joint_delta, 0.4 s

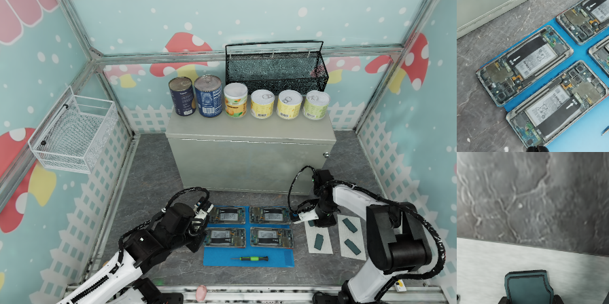R joints 7 100 56 -45 -1 -91, 283 -272 15, 1 0 -100, 99 12 1, 26. L joints -41 49 39 -39 -2 1, 203 142 156, 51 -41 -75, -63 -78 0, 0. Camera -91 35 908, 62 3 -78, 2 -100 -3

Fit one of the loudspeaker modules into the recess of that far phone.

R509460547412496507496 L548505493525580520560
